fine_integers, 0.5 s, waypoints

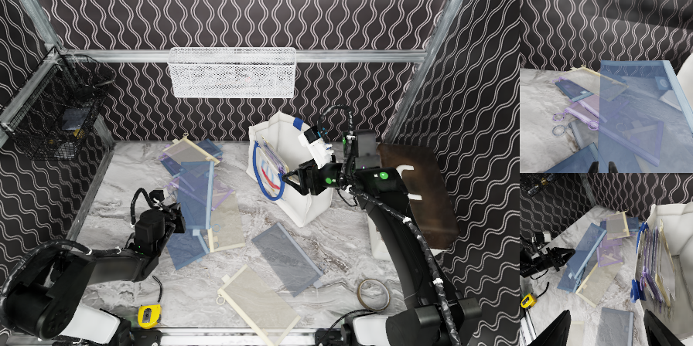R 334 -147 315, 49 70 -52, 69 -68 -27, 69. L 369 205 100, 93 -12 -35, -8 -99 13, 10. Camera -129 -55 885, 63 0 -78, 0 -100 0
33413,-14668,31451,-21990,-7318,-10474,6940,36871,20481,10046,24653,140,16953,1022

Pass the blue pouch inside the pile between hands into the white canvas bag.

23792,-13750,32631,-19561,-6068,-7982,7041,31711,14456,17882,20280,-3958,19861,0
